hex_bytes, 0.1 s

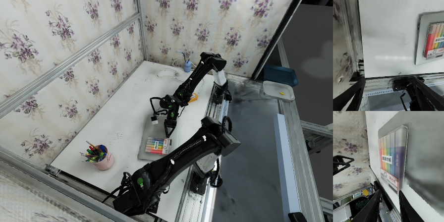R 7 705 409, -20 62 -76, 8 78 61, 39. L -52 640 129, -1 98 22, 23 -21 95, 94. Camera 770, 0 77 64, 100 0 0

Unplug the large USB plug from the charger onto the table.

7F47DB75979D7FA7EE940800800800800800800009
